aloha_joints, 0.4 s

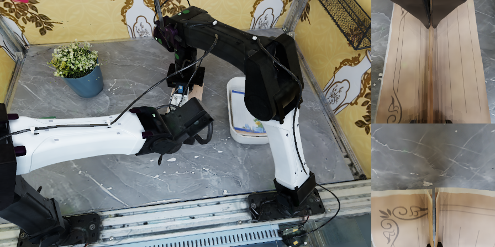R joints 34 125 113 -79 -1 50, 343 -68 119, -2 0 -100, -27 -96 1, 2. L joints -68 99 66 -29 -32 -43, 233 -37 127, 66 -17 -74, -28 -96 -2, 23. Camera -115 -13 702, 51 -6 -86, -12 -99 0
[-1.186, 1.726, 1.159, -0.505, -0.564, -0.752, 0.24, 0.591, 2.180, 1.965, -1.381, -0.012, 0.866, 0.02]

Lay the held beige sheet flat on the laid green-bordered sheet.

[-1.171, 1.729, 1.146, -0.490, -0.557, -0.739, 0.00, 0.590, 2.174, 1.963, -1.379, -0.012, 0.865, 0.00]
